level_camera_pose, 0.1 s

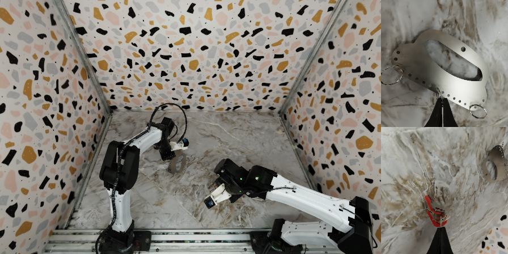R 135 725 289, -26 92 31, -54 -40 74, 2. L -91 823 484, 19 98 3, 35 -4 -94, 3. Camera 875, 1 76 64, 100 -2 0
R534681322474592531446460574002 L477706371519598503535496406003

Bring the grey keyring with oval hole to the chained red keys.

R534681322474592531446460574000 L478692367519598506536499407000
